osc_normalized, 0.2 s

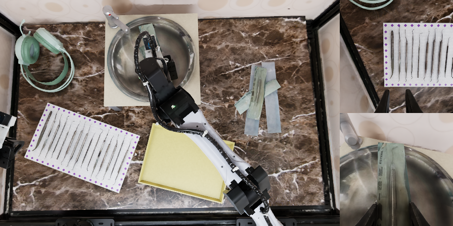R 550 56 170, 79 17 -59, 24 -97 5, 43. L 292 482 151, 30 -12 -95, -34 -94 1, 20. Camera 282 2 885, 13 1 -99, -1 -100 -2

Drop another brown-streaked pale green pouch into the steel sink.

[0.000, 0.002, -0.005, -0.002, -0.002, 0.007, 0.40, 0.000, 0.000, 0.000, 0.000, 0.000, 0.000, 0.56]
